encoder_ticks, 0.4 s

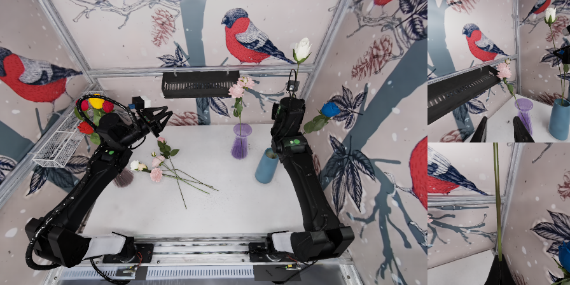R joints 6 77 88 -13 34 -8, 413 -357 464, 88 -46 -5, -45 -88 15, 2. L joints -15 77 74 11 34 1, 379 104 456, 65 -75 12, -75 -66 -10, 30. Camera -120 -74 871, 64 1 -77, -1 -100 -2
2114,2920,3044,1902,2437,1959,2,1883,2921,2895,2178,2439,2061,30

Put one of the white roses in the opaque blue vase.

2131,2847,2755,2174,2461,1958,0,1883,2921,2895,2178,2439,2061,30
